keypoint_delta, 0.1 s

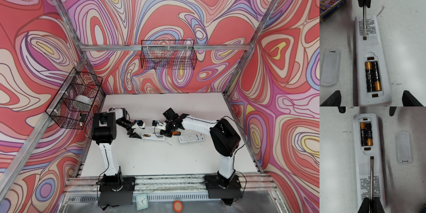R 5 820 437, -53 84 8, 16 0 99, 4. L -137 844 452, 75 64 -17, -19 -3 -98, 72. Camera 891, -1 77 64, 100 1 0

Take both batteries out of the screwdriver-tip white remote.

R497510501507503503505503494 L495502496510492501509488510
